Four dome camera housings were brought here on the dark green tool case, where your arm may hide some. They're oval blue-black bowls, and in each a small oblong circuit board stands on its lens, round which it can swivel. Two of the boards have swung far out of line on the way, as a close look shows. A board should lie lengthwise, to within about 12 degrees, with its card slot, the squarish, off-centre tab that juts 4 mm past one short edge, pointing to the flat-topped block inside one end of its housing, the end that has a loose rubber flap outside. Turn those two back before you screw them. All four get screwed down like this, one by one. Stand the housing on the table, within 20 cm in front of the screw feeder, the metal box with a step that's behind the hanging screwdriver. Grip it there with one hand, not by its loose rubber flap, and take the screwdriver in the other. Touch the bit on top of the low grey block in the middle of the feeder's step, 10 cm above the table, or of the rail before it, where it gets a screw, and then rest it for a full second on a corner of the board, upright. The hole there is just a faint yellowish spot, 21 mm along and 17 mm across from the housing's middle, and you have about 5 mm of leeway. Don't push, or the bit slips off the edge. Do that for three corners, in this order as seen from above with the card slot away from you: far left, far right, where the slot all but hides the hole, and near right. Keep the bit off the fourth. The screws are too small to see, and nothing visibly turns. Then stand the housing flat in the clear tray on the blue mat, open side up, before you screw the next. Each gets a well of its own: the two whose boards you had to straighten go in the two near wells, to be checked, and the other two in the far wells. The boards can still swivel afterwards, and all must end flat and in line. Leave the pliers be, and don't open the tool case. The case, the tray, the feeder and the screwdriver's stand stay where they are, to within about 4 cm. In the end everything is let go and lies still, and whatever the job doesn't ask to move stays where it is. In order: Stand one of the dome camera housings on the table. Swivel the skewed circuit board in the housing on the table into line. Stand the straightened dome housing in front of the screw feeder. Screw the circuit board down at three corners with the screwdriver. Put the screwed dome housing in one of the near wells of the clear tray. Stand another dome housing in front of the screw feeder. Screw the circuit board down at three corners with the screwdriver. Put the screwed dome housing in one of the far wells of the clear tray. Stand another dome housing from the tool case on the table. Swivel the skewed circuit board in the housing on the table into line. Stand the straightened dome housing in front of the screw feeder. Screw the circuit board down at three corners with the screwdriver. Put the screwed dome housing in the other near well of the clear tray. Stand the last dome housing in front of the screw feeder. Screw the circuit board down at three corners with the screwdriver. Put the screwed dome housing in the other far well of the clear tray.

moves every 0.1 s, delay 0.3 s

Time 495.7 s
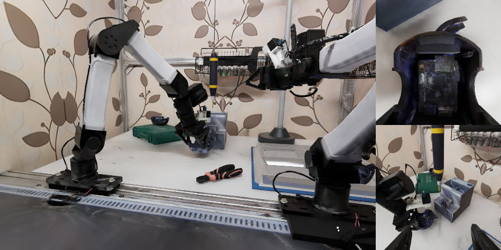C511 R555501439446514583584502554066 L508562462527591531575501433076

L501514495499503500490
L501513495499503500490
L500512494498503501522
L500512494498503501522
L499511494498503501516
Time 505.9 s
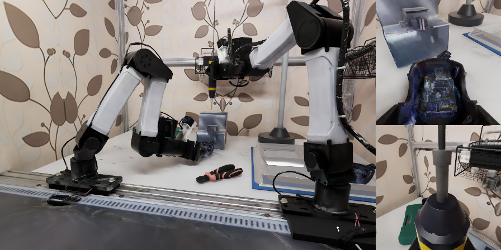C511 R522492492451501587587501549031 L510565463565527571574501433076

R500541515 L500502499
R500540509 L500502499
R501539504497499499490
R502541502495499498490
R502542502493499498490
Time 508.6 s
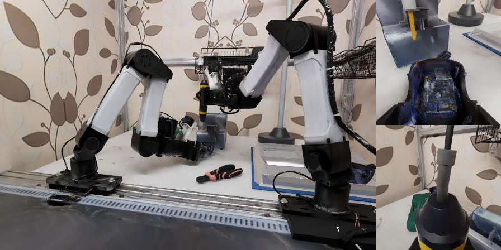C511 R513513482450497586586501550031 L510565463565527571574501433076

R497529495496500498490
R496530495496500498490
R496532495496500497490
R497531495495500497490
R498529496495500497490
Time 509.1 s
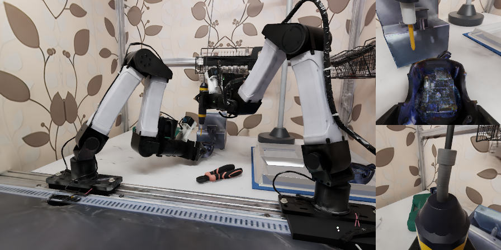C511 R513516481450495587587501550031 L510565463565527571574501433076

R498525497495500497490
R498524497495500497490
R498524497495500497490
R498524497495500497490
R498522498495500497490
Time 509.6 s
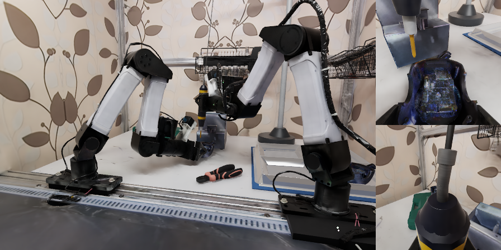C511 R512518480450495587587501550031 L510565463565527571574501433076

R498516499496500498490
R499509500
R500504500
R500503500
R500502500
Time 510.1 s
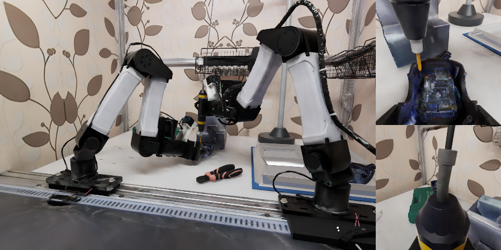C511 R512523479450498587587501550031 L510565463565527571574501433076

R500502500
hold
hold
hold
hold
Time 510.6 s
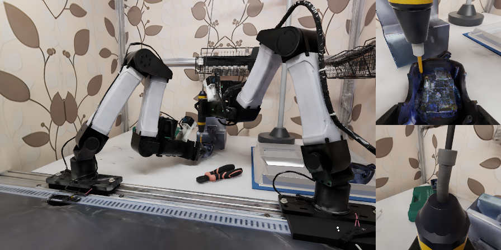C511 R512524479450499587587501550031 L510565463565527571574501433076

hold
R501497501
R502495503
R503493504
R503491505
R503491504
R502491502
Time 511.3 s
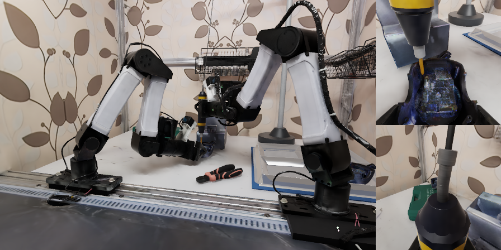C511 R512525479450500587587501550031 L510565463565527571574501433076

R501491501
R501492500
R502492500
R502492500
R501493500
R502492500
R502492500
R501492500
R501493500
R501493501
R501494500
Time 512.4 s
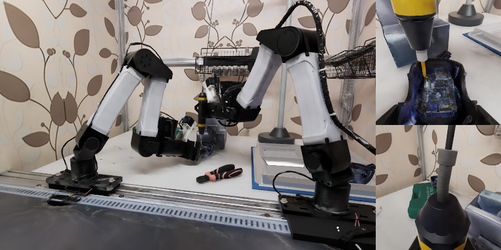C511 R512526479450502587587501550031 L510565463565527571574501433076

R501495500
R501496500
R501497501
R501497500
R501497500
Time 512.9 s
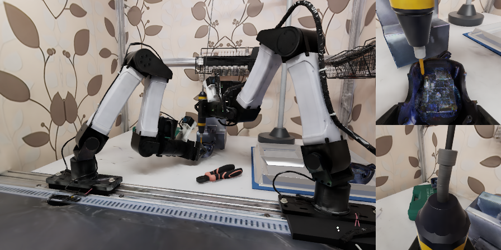C511 R512525479450500587587501550031 L510565463565527571574501433076

R501497500
R501497501
R501498500
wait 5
R500506500498500498490
R500511500496500497490
R500513500495500497490
R500514500495500497490
R500514500495500497490
R500513500495500497490
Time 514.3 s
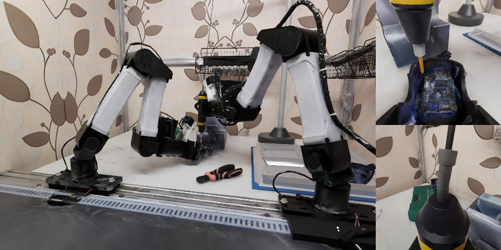C511 R512524479450500587587501550031 L510565463565527571574501433076

R500513500495500497490
R500513500495500497490
R500513500495500497490
R500514500495500497490
R500512500495500497490
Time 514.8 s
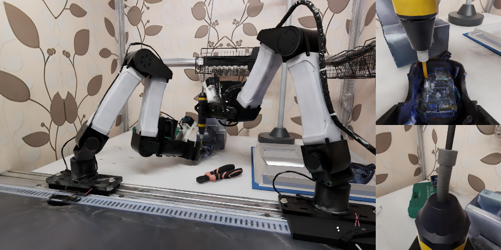C511 R512526479450503587587501550031 L510565463565527571574501433076

R500511500496500497490
R500513500496500497490
R500514500495500497490
R499512500496500497490
R500511501496500498490
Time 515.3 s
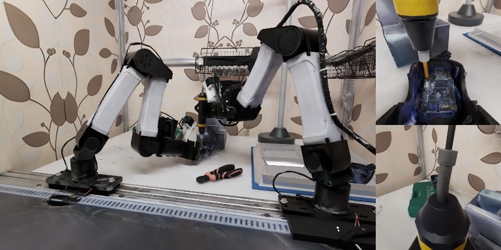C511 R512526479450503587587501550031 L510565463565527571574501433076

R500510501497500498490
R500509501497500498490
R500490502501500500490
R501471504504500502490
R505455513503500501490
R509442523
R516442536501499500490
R520451542499498499490
R519476542496498498490
R516498540495497497490
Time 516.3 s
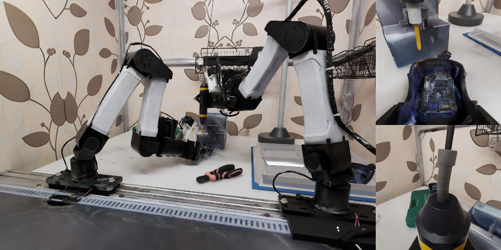C511 R514513484452500587587501548031 L510565463565527571574501433076

R507517531494496497490
R502537524492496497490
R499546518492496497490
R497546513492496497490
R497544509493497498490
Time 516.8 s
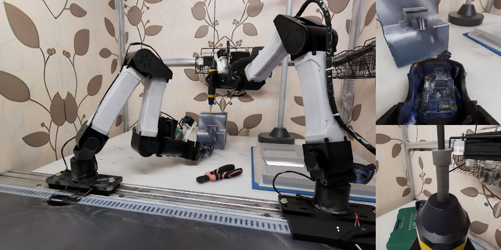C511 R523499498453496588588500547031 L510565463565527571574501433076

R498538506494498498490
R498536504494498498490
R498533504494499498490
R498534504494499498490
R498528504494499498490
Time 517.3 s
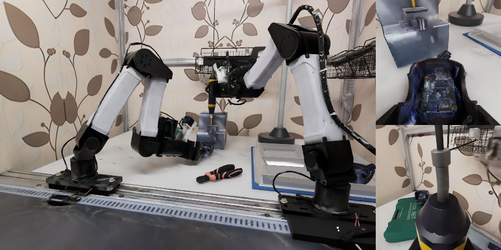C511 R524508501451502587587501549031 L510565463565527571574501433076

R499522504495499498490
R498509503496499498490
R498496502497499499490
R496491489
R493485477499499499490
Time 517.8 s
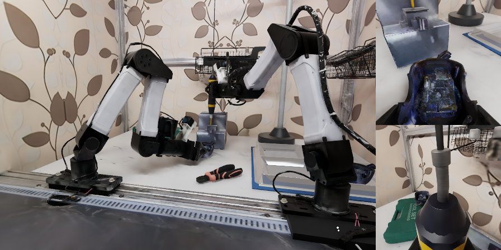C511 R523508501451501587587501549031 L510565463565527571574501433076

R493492465
R489502459
R487512460
R488522465501500501490
R491524470
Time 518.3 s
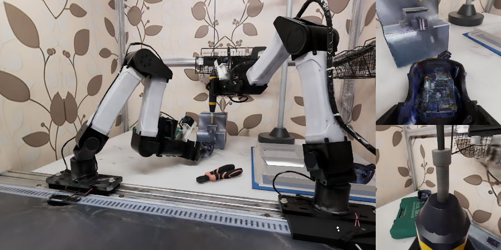C511 R523506494451502587587501549031 L510565463565527571574501433076

R493523475503501501490
R495515482504501501490
R496510487504501502490
R496508490504500502490
R495510491503500501490
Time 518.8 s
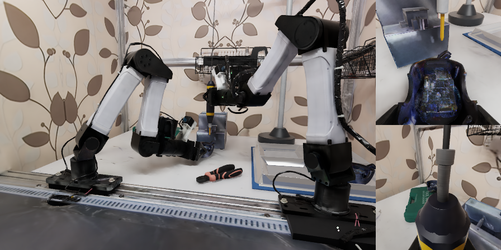C511 R520516480450504586587501550031 L510565463565527571574501433076

R495513492
R494515494
R494516495
R494518497
R494521498
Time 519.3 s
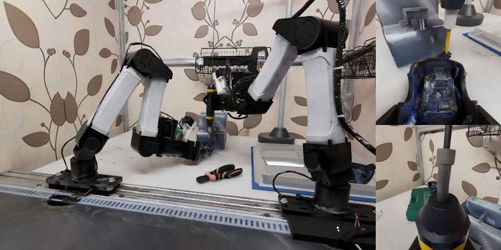C511 R520517475451499587587501549031 L510565463565527571574501433076

R494524498
R495523498497499498490
R495520499497499498490
R494517499
R494516500
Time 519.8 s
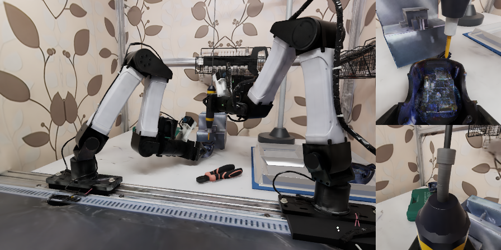C511 R520519474451497587587501549031 L510565463565527571574501433076

R494516500
R494517500497499498490
R495515500497499498490
R497510500
R500505500
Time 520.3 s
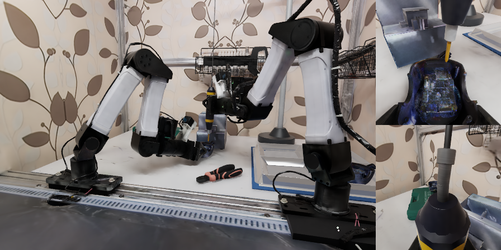C511 R519521474451497587587501549031 L510565463565527571574501433076

R500502500
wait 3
R500508500498500499490
R500514500495500497490
R500515500494500497490
R500514500494500497490
R501511500495500498490
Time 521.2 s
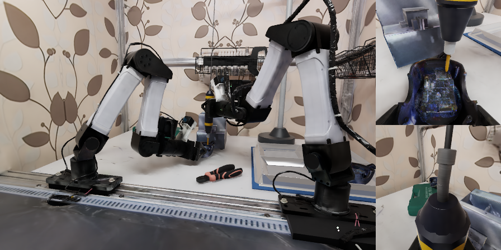C511 R518524474450500587587501550031 L510565463565527571574501433076

R500510500496500498490
R500511499495500498490
R501513499495500498490
R501514499494500497490
R501515499494500497490
R501514499494500497490
R501512500495500498490
R501514500494500497490
R501515499494500497490
R501514500494501497490
R501513500495501498490
R501511500495500498490
R500510499496500498490
R501490502499500500490
R501469505503500502490
R504453518
R507436531502500501490
R510430545
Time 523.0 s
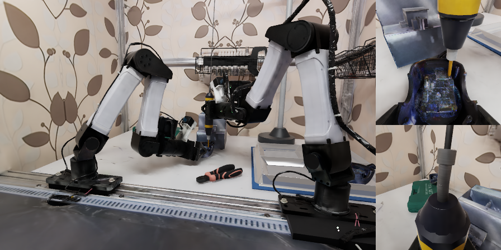C511 R518526474450503587587501550031 L510565463565527571574501433076

R515434552
R514458549
R511485547
R506507535496498499490
R504521524494498498490
